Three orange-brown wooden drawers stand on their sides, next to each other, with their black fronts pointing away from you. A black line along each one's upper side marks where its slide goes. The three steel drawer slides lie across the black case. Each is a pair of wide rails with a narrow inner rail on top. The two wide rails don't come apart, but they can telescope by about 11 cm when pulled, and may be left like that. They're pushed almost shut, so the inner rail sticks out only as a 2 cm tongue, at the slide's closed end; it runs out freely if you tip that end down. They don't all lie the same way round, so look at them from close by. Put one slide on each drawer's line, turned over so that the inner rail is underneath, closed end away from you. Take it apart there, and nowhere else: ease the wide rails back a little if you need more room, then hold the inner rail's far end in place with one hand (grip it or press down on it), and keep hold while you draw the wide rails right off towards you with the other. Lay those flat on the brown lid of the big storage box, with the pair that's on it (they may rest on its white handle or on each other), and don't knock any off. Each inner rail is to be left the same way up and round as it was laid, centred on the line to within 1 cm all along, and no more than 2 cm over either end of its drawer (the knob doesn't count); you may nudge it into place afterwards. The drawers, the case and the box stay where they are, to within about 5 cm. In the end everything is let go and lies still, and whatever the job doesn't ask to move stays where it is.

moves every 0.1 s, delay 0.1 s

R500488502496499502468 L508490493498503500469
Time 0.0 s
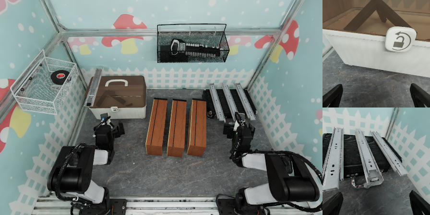C551 R605688379534527590594480471098 L432696382484534593598496518097

R500476505492497504468 L516480486497505501469
R494458519483494508483 L529460474494510501483
R489451529475491512500 L540450464491514502500
R476482541465488515500 L547452458485516503500
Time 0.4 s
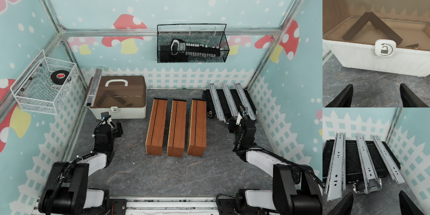C551 R605671386529533590595482476067 L439682376492532594599495510066

R467522542457487516500 L550459455480518505500
R460560543451486517500 L554477453474519507500
R457567540451487516500 L555487451471520509500
R459547529461489515500 L559493451471521510500
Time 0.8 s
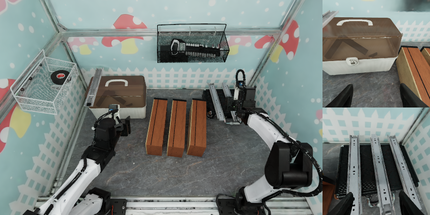C551 R598672405515562577599489490067 L458663367512538592599496489066

R464528521471491512500 L560491451472521510500
R477517502480495509500 L548495459476517509500
R487513492487497506500 L534498466481513508500
R492512487491498503500 L512505478487506507500
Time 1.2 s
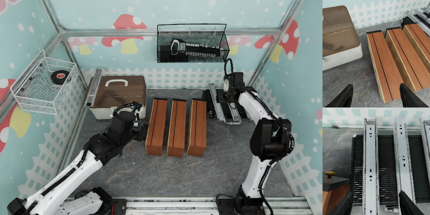C551 R590680416502580560600498500067 L481656355531558575593498463066

R494508491494499502500 L501506486491502505500
R495505495496499502500 L496504492495500503500
R495504497497499502500 L497499496
R495502499 L499496498
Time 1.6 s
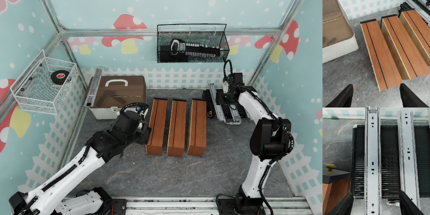C551 R589682413500584555600499501067 L482658351530566569592499460066

R496501501 L500494499
R498500502 L500495499
R499500502 L500497499
hold
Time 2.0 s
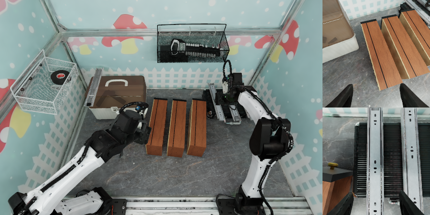C551 R588682413498584554600501502067 L482657350530566569592499461066

hold
hold
hold
R500506507
R500512513
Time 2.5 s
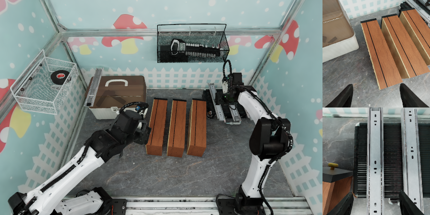C551 R588682413498584554600501502067 L482657350530567568592499461066

R499524522
R499532529
R499532525
R499528519504500500500
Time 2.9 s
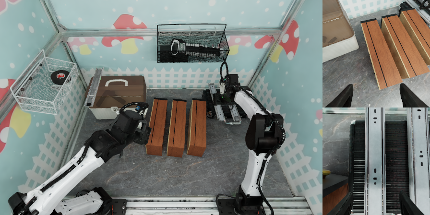C551 R588693420499586551600501502067 L482657350530567568592499460066

R499517511504500500500
R499513507504500500500
R499511504
R500511501
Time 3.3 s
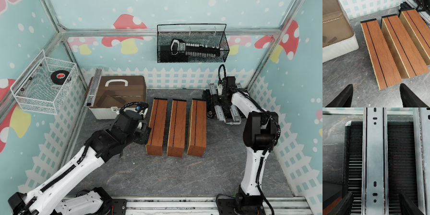C551 R588696422498584554600501502067 L482657350530567568592499460066

R500509500
R500508499
R500508498
R500509498
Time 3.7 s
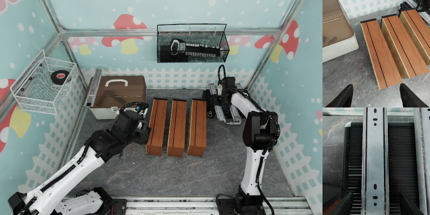C551 R587697423498584555600501502067 L482657350530567568592499460066

R500507498
R500504499
hold
hold
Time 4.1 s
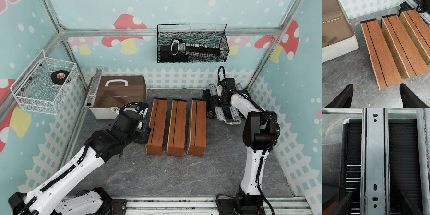C551 R587698423498584555600501502067 L482657350530567568592499460066

R500502498
R500502498
R500502498
R500502498499500499460
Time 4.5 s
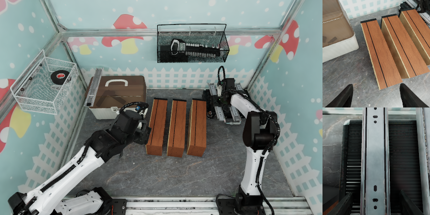C551 R587698423498583555600501502067 L482657350530567568592499460066

R500502498499500499460
R501502497499500500460
R501502497499500500460
R501502497499500500460
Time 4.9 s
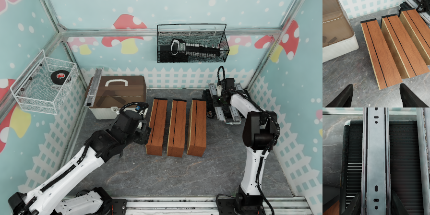C551 R587698423498583555600501502041 L482657350530567568592499460066

R501502497499500500460
R501493494 L500499501498500497506
R501484490 L501499501497501494506
R500463484501498498490 L501498502494503489500
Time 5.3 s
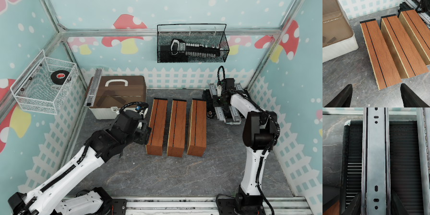C551 R587698423498583555600501502041 L482657350531566568592498460070

R500443478503496497490 L501498503491503486500
R498424462504490493490 L502497503489505483500
R496407454507484490490 L506496501489506481500
R492394451513474485490 L508500500487508481500
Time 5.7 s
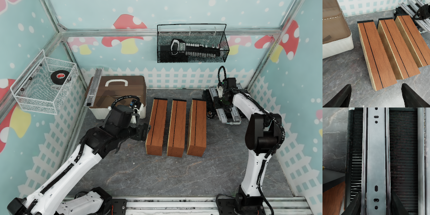C551 R587693413498587549600499506041 L481655352541566564590483460071

R489389452516467482490 L510502499487509481500
R481401462519460477490 L510500499487509481500
R475417471521456473490 L510498499487509480500
R469436481522455472490 L509496499487508479500
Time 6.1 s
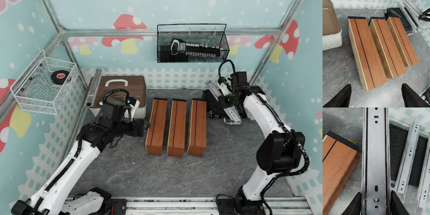C551 R581664397495582557589478540041 L482655353557563553582460459071

R467446487523455473490 L509496499487508479500
R466446491527456475490 L509496499487509479500
R465441494532455478490 L509495499487509479500
R460435494537454483490 L508495499488509479500
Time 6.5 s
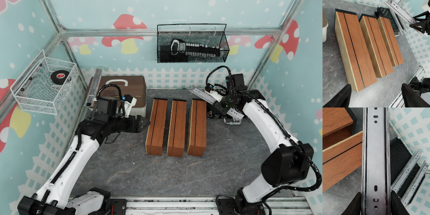C551 R571662390489580558560459568041 L482654354569558544572443461071

R456430495541453486490 L508494499488508479500
R453429493544452491490 L507494499488508478500
R450429492546452494490 L507495499487508478500
R449431489548452498490 L506496499486508478500
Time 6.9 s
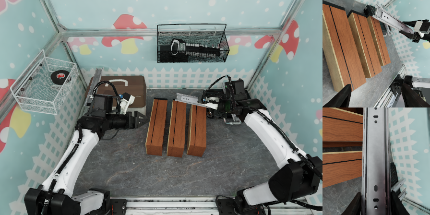C551 R560657384471570565519438576041 L484652355581547535558427464071

R448431486550451501490 L507498498486508478500
R449434481550450505490 L508500498485508478500
R450434478551450509490 L510502499485508479500
R452436475550451512490 L512502500485508479500
